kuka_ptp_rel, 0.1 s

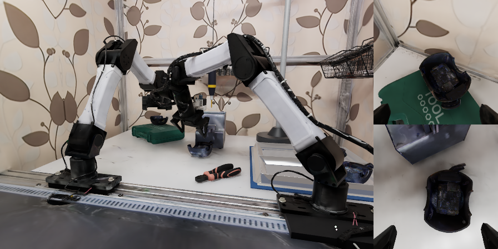R joints 58 133 118 -66 29 79, 325 64 100, 48 -13 -87, -39 -92 -7, 96. L joints -7 122 92 -6 -27 -16, 588 313 154, 78 35 -52, 40 -91 -1, 96. Camera -508 -114 287, 96 23 -18, 24 -97 0

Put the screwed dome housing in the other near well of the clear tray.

R: PTP_REL {A1 -0.04, A2 0.70, A3 0.86, A4 -0.61, A5 -0.49, A6 0.92}
R: GRIP(96.9)
L: PTP_REL {A1 0.01, A2 0.08, A3 -0.06, A4 -0.12, A5 -0.09, A6 -0.06}
L: GRIP(97.0)
